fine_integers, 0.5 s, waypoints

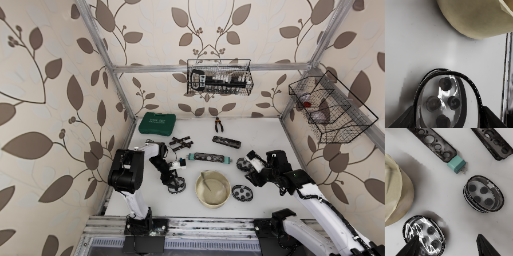R 211 -205 149, 48 36 -80, 60 -80 -1, 61. L 213 178 52, -33 -52 -79, -89 -12 45, 72. Camera -145 48 887, 66 4 -75, 1 -100 -4
21098,-20475,14923,-26580,-8799,-8813,6060,21346,17815,5201,19633,-15231,783,7164

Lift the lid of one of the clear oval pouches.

21119,-20448,14911,-26551,-8879,-8818,5986,20753,17746,5332,19322,-14843,442,6862
